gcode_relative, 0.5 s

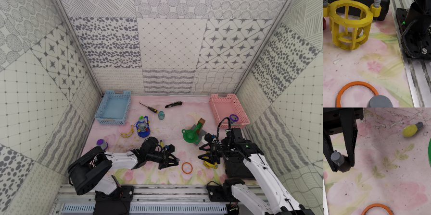R 162 -155 176, 14 82 -56, 92 -32 -24, 55. L 134 -24 112, -12 -93 -34, -98 5 21, 23. Camera -112 59 886, 63 0 -77, 1 -100 1

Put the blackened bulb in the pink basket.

T1 G91 G1 X-9.9 Y32.6 Z-4.3 A3.6 B-3.1 C6.3 S36.9
T2 G91 G1 X-0.2 Y0.1 Z0.3 A0.2 B0.1 C0.0 S18.4
